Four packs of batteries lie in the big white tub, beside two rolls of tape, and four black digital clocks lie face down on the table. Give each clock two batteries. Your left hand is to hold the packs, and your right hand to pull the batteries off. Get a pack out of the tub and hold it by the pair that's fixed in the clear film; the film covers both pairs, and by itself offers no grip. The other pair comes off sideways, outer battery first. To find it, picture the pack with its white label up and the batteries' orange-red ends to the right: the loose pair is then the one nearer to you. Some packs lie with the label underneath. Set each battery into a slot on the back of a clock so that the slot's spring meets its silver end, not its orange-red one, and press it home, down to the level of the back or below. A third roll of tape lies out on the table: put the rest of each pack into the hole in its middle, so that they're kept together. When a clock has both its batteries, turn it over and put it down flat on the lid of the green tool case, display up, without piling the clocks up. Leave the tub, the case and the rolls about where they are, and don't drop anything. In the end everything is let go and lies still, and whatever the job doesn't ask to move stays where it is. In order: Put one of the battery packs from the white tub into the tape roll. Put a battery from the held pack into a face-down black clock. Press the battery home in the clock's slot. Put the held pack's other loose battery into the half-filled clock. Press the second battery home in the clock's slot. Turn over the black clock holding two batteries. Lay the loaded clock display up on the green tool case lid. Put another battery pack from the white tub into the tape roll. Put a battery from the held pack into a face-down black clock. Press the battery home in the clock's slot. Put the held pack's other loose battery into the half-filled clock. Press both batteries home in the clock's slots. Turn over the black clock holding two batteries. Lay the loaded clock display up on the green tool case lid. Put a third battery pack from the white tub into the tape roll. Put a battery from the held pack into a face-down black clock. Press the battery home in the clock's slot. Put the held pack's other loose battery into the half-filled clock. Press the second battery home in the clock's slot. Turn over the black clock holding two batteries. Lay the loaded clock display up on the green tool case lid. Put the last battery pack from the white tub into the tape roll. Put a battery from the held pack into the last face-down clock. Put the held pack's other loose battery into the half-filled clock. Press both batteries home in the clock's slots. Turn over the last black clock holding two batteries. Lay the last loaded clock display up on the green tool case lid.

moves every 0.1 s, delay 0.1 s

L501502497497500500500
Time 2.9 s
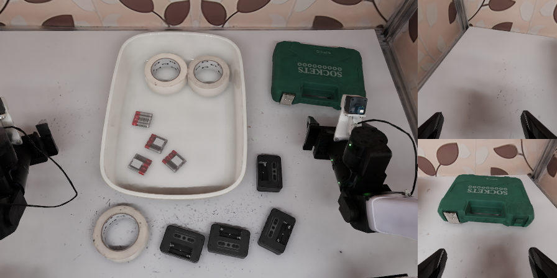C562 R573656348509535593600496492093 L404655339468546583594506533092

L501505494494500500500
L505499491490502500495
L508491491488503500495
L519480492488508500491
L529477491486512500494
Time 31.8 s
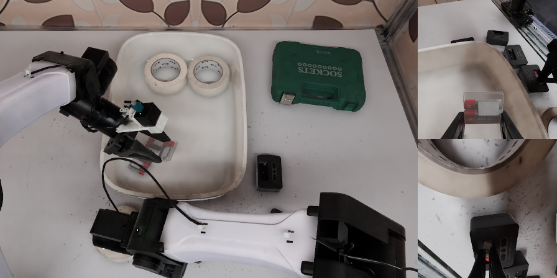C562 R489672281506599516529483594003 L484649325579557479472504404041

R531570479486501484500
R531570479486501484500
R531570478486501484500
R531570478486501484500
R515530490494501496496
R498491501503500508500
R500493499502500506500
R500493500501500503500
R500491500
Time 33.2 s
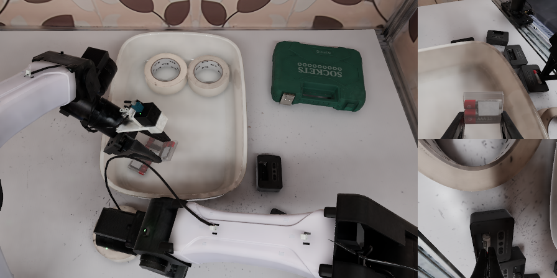C562 R489669281502598517530483594000 L484649325579557479472504404041

R500494500
R500495500
R499495500
R498495500
R498496500
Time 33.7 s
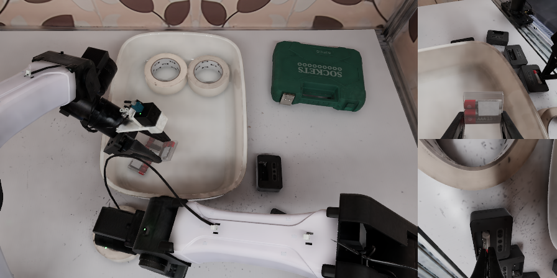C562 R489669281503598517530483594000 L484649325579557479472504404041

R499498500
hold
hold
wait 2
R501501499500500501514
R502502499500500501509
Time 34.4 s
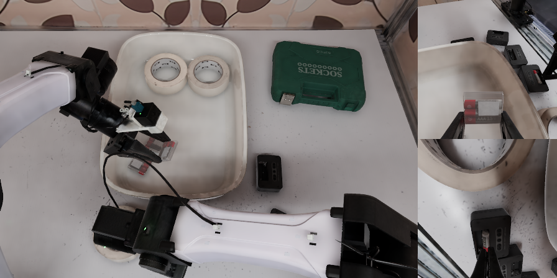C562 R489667281501598517530483594001 L484649325579557479472504404041

R505503498500500502514
R509507498500500501506
R512510498500501501505
R512510500
R510509500
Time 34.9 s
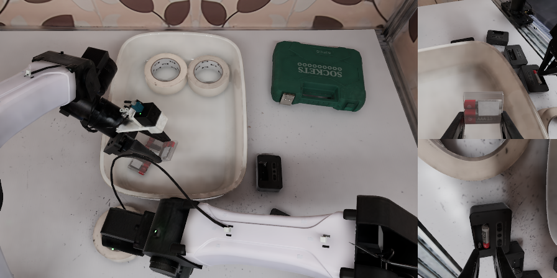C562 R492668280500598517531483594017 L484649325579557479472504404041

R506510501
R503511501
R503513501
R503511501
R503511501500500499500
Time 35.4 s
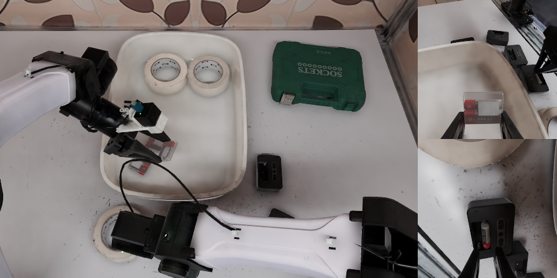C562 R494670280499598518531484594017 L484649325579557479472504404041

R503510501
R504509501
R504509500
R504508500
R503507501
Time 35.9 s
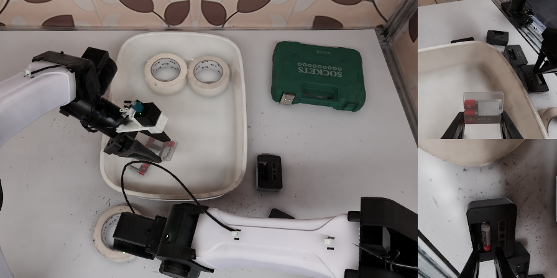C562 R494671279499598518531484594017 L484649325579557479472504404041

R503507501
R503507501
R503507501
R502506501
R502504500
R501503500
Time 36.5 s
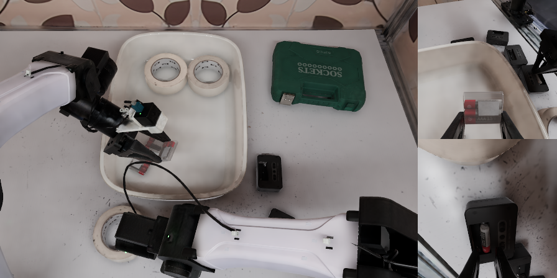C562 R494672280499598518531484594017 L484649325579557479472504404041

R501503500
R501503500
R501503500
R501503500
R501502500
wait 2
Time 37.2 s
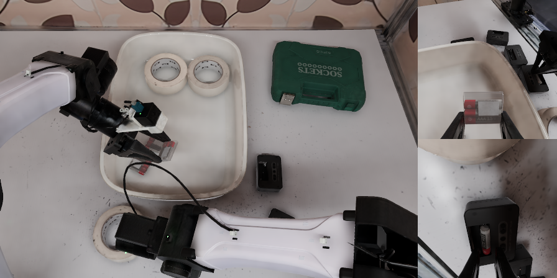C562 R495673280500598517531483594017 L484649325579557479472504404041

hold
R501500500499500499484
R500500500500500499484
R500500500500500499495
hold
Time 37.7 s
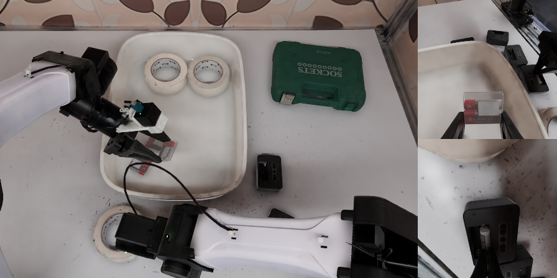C562 R495673280500598517531483594000 L484649325579557479472504404041

hold
hold
hold
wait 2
R499498501
R499498501
